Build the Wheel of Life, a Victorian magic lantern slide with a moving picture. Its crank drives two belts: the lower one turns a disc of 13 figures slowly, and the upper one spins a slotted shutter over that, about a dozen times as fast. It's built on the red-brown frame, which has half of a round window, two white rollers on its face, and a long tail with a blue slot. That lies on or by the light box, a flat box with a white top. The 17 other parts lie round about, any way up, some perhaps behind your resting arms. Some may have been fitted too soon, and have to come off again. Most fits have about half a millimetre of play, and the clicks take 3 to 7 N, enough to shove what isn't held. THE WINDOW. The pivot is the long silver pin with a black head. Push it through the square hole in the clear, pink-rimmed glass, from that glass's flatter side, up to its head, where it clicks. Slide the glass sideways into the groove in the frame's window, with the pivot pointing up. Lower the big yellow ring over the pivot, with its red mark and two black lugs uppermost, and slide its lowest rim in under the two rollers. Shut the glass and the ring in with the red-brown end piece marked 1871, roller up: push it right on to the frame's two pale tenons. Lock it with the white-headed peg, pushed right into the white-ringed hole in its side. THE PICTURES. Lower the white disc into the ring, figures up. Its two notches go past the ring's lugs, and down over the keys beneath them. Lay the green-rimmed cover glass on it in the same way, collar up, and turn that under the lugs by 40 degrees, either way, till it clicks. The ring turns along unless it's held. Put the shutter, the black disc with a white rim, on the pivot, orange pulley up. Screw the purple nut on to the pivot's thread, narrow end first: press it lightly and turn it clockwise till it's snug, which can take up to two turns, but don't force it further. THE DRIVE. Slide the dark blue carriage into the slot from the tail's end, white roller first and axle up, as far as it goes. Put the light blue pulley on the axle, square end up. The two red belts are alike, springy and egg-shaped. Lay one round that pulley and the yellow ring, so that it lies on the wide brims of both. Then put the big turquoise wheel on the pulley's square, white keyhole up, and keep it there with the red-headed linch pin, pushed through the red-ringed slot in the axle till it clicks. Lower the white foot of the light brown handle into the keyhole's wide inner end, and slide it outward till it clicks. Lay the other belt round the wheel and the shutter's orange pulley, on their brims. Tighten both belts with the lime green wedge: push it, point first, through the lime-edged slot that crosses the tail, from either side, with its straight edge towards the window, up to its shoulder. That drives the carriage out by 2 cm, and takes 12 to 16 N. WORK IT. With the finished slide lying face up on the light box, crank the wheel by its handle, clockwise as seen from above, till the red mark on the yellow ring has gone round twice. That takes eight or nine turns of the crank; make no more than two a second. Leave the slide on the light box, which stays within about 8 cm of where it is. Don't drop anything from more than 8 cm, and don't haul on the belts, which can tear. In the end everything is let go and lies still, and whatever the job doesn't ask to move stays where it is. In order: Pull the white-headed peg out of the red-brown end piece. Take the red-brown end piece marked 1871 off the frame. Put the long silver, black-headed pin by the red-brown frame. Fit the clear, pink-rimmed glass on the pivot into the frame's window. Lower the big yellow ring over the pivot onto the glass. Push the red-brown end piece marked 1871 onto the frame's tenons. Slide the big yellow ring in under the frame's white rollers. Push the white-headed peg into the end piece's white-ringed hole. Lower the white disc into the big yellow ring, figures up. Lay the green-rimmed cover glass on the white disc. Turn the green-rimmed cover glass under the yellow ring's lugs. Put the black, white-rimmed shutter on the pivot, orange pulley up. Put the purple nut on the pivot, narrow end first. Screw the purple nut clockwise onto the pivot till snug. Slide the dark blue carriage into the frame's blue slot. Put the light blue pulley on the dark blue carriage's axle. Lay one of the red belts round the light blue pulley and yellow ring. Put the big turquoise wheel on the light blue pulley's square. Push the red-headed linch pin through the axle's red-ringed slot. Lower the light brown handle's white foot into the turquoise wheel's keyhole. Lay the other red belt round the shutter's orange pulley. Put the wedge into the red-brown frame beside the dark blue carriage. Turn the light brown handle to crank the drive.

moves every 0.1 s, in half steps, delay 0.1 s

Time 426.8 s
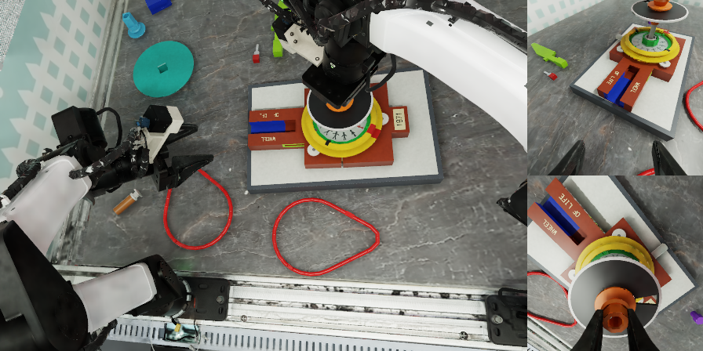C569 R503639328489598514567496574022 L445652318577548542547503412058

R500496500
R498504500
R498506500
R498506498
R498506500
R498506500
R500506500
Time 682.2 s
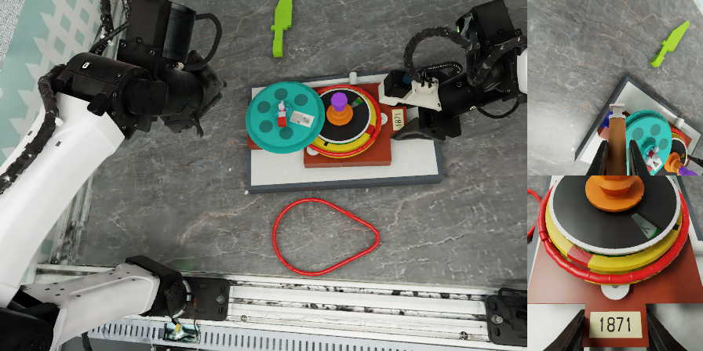C569 R527669327430571502503500600050 L455633331509590543578467553015

L555484458450486469490
L555486458448486471490
L555488458448484473490
L555492458448484475490
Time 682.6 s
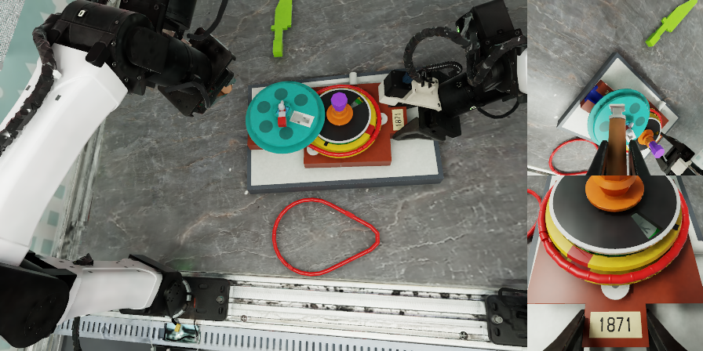C569 R527669327430571502503500600050 L464629331520594528569466564015

L555494458446482476490
L553500460446482478490
L554504462446482478490
L554510462446482480490
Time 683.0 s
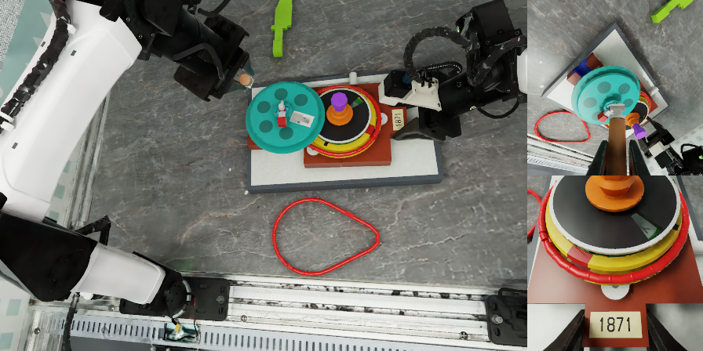C569 R527669327430571502503500600050 L471627331530595513559471575015

L552514464447482482490
L552518466449482483490
L550522467449482483490
L548526465449484485490
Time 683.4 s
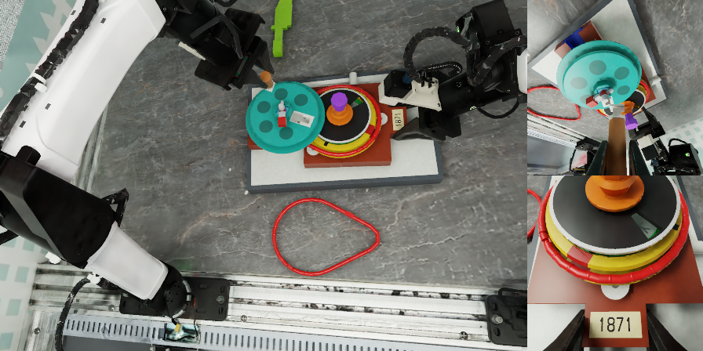C569 R527669327430571502503500600050 L479630331538592499550481584015

L544526465453486487490
L536524467457488489490
L526522466465492492490
L518518469472494494490
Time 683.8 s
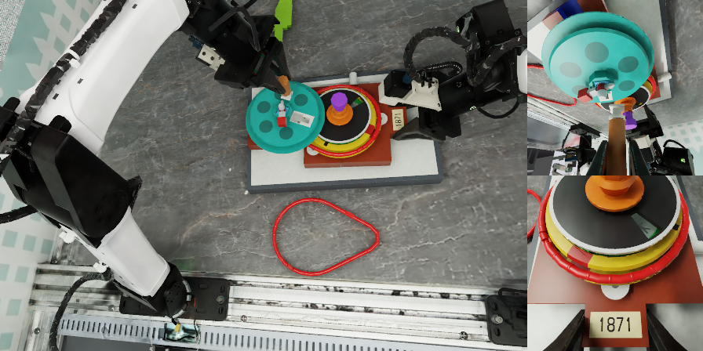C569 R527669327430571502503500600050 L484635331544589488545490589015

L514518469476496498490
L512522471478496498490
L510530469476496500490
L510534467476496500490
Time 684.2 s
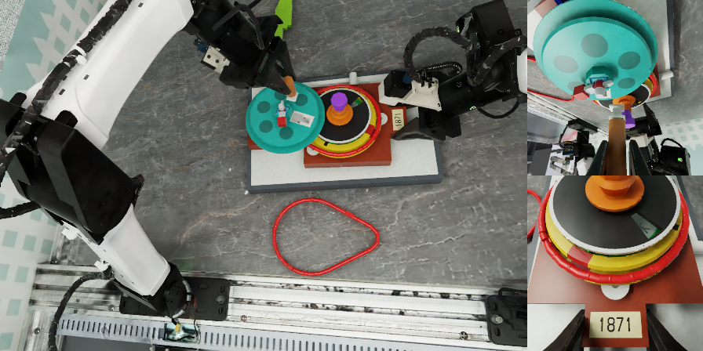C569 R527669327430571502503500600050 L485635331546588487543491590015

L508532467476498502490
L506526470478498501490
L506520470478500501490
L504518468478500501490
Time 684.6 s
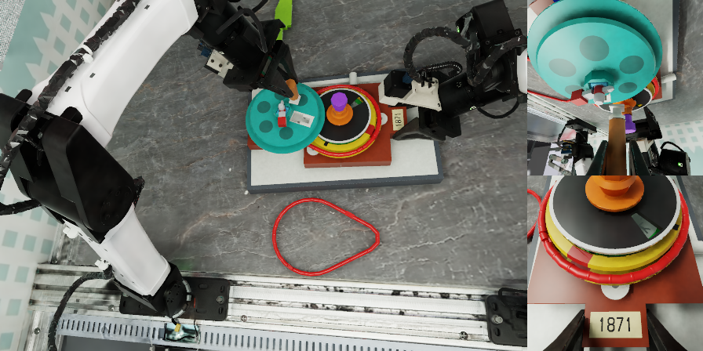C569 R527669327430571502503500600050 L486637331546588486542492590015

L504518468478500501490
L504516468480500501490
L502514470482500501490
L498508474486500501490
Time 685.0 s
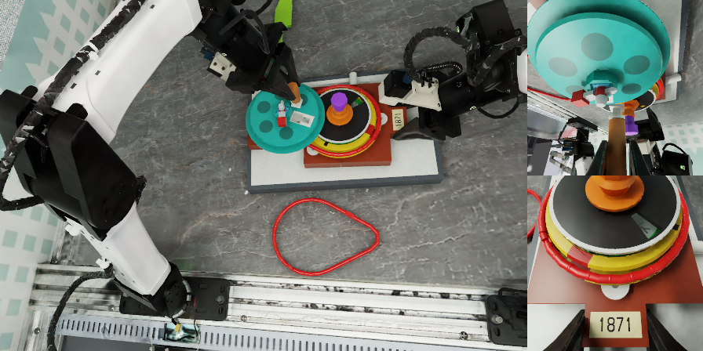C569 R527669327430571502503500600050 L486639329546587482542497591015

L497504484490498501490
L497502492
hold
hold
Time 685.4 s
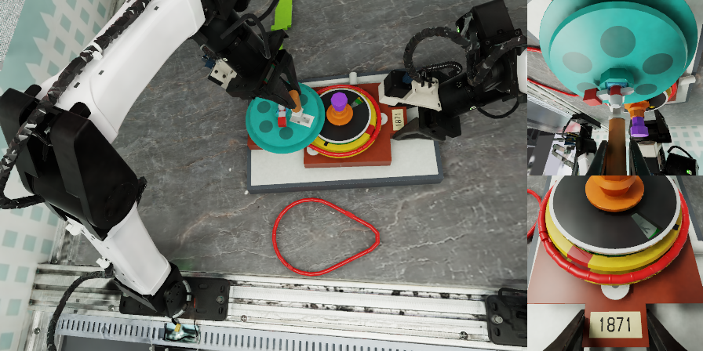C569 R527669327430571502503500600050 L486639327546586478542501591015

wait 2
L496504504
L494508506502502500490
L494512506
L496516504
L498516506
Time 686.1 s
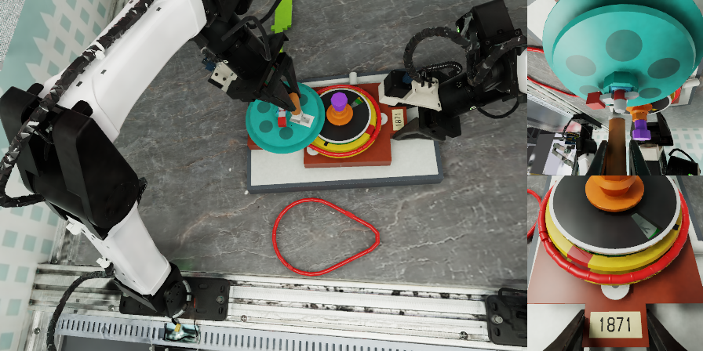C569 R527669327430571502503500600050 L486641326545586476542503591015

L499516508506502500490
L501508510508502497490
L501504510508502497490
L501498510508502497490
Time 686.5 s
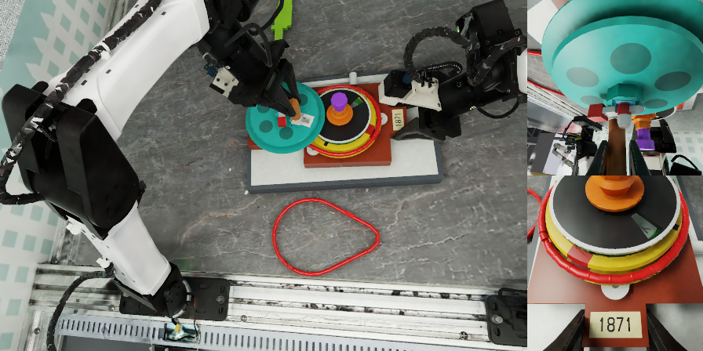C569 R527669327430571502503500600050 L486643325545586476542504591015

L499494510508502497490
L499494510508502499490
L499494508506502500490
L499496508
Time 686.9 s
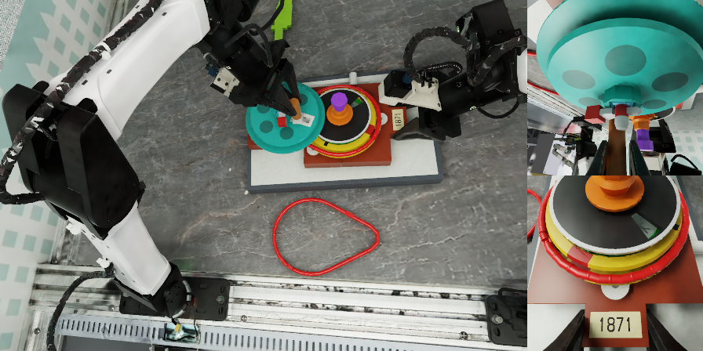C569 R527669327430571502503500600050 L486643326546586477542502591015

L498494506
L498494506
L498496506
L498496506
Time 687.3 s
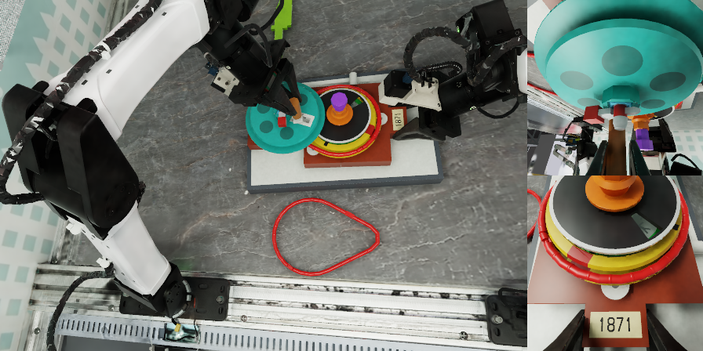C569 R527669327430571502503500600050 L486643326546586477543502590015

L498496504
L498496504
L500496504
L500496502
L500496502
hold
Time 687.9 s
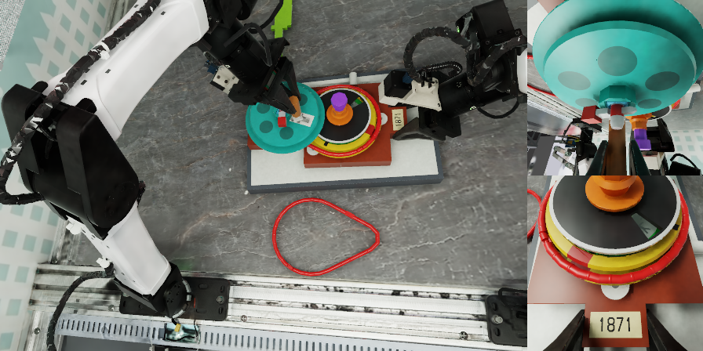C569 R527669327430571502503500600050 L486643327546586478543501590015

hold
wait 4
L500500502
L498500504
L498500506
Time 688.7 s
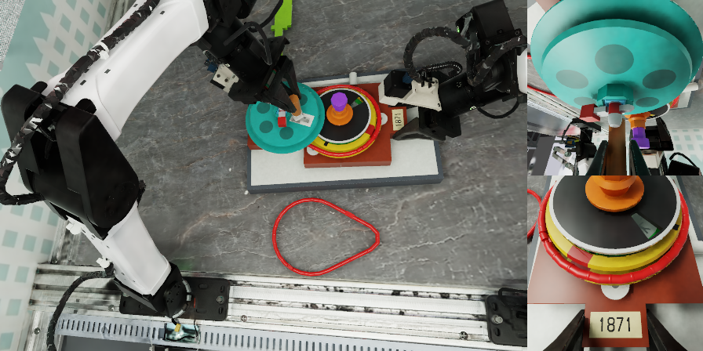C569 R527669327430571502503500600050 L486642328546586479543499590015

L498504502
L498508498
L496510496
L496510494
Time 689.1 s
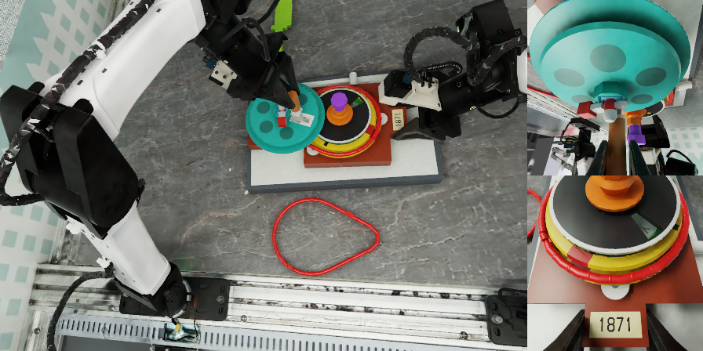C569 R527669327430571502503500600050 L486642328546586480542499591015

L495510492
L493510492
L493510492
L493510492
L495510490
L495510490
L495510490
L495508492
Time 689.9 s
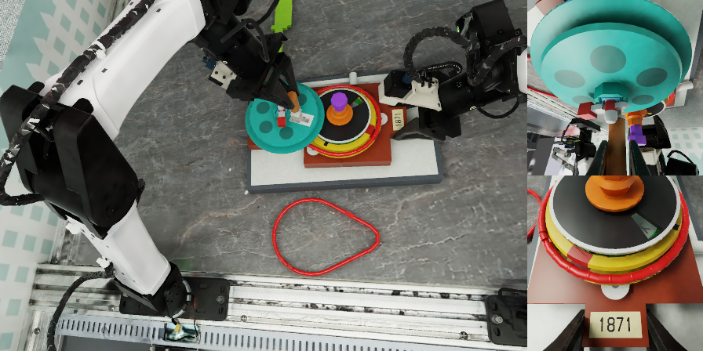C569 R527669327430571502503500600050 L485642328546586479543499590015

L498506496
hold
hold
hold
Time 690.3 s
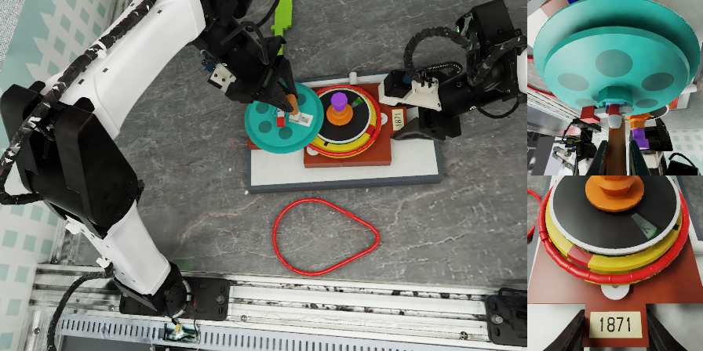C569 R527669327430571502503500600050 L485643327545586478543500590015

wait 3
L502502500
L504504498
L504506498
L506506498
L506504500
L506504500
